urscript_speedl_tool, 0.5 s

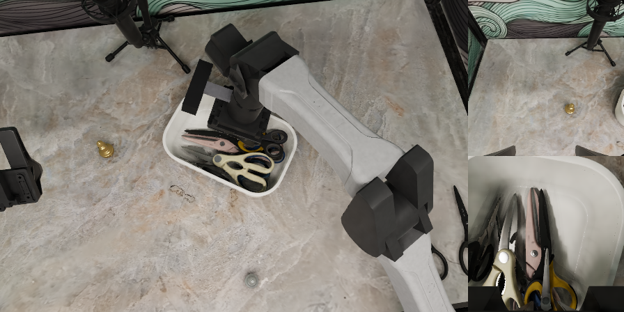R 38 686 280, -21 98 -1, 26 7 96, 29. L -320 519 154, -11 67 74, 99 1 14, 74. Camera 735, 0 94 33, 100 0 0

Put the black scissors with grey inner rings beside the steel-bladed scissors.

speedl(in_tool([-0.002, 0.000, 0.001, 0.01, 0.00, 0.00]), a=5) # right
rq_move(255) # right
speedl(in_tool([0.000, 0.000, 0.000, 0.00, 0.00, 0.00]), a=5) # left
rq_move(0) # left
